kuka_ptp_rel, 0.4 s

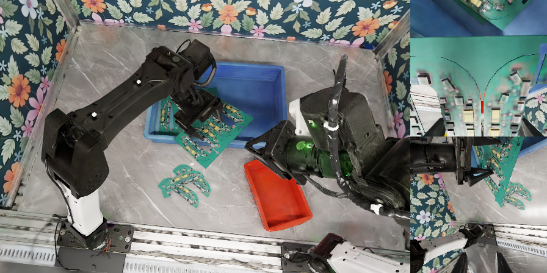R joints 47 70 95 -73 -11 74, 172 -69 344, 29 60 -75, -27 -70 -66, 23. L joints -32 112 100 -70 30 -82, 296 24 154, -18 -47 -86, 76 -63 18, 68. Camera -10 16 824, 38 2 -92, 10 -99 2

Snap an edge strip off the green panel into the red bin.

R: PTP_REL {A1 -0.10, A2 -0.06, A3 -0.03, A4 0.31, A5 -0.08, A6 -0.07}
R: GRIP(22.5)
L: PTP_REL {A1 -1.52, A2 -3.40, A3 -4.89, A4 3.55, A5 5.51, A6 -9.62}
L: GRIP(63.8)
